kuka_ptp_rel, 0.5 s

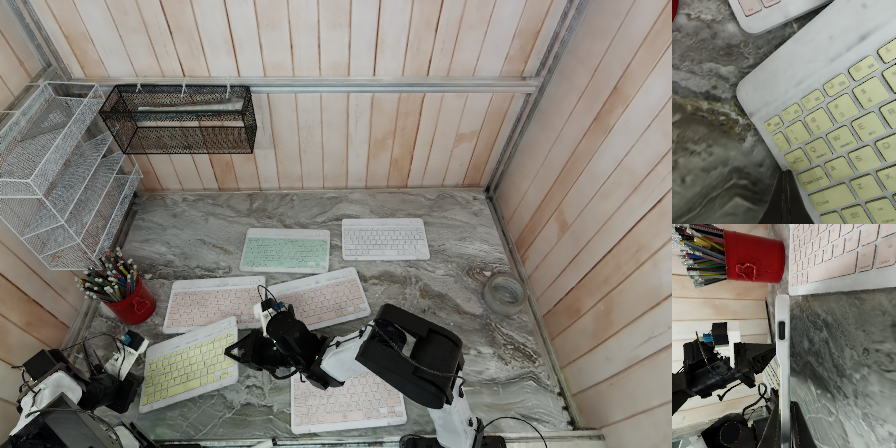R joints 61 113 49 43 -18 76, 198 157 87, 16 92 -36, 5 -37 -93, 5. L joints 49 64 21 -38 28 70, 163 371 22, 44 -21 -87, -39 -92 2, 0. Camera -119 -60 908, 63 -2 -78, -2 -100 0

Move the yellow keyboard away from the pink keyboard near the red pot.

R: PTP_REL {A1 0.00, A2 -0.12, A3 0.03, A4 -0.15, A5 0.01, A6 0.00}
R: GRIP(0.0)
L: PTP_REL {A1 -0.21, A2 -0.14, A3 0.02, A4 0.03, A5 -0.04, A6 -0.26}
